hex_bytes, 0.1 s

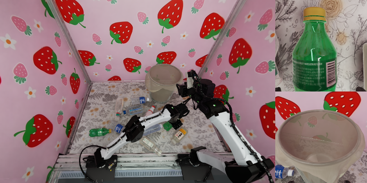R 273 513 479, -23 34 91, 97 0 25, 55. L 263 808 363, 27 95 18, 55 0 -84, 82. Camera 883, -1 77 64, 100 1 0

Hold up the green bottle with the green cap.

8008008008008008006B980880188F80280F7FD23B
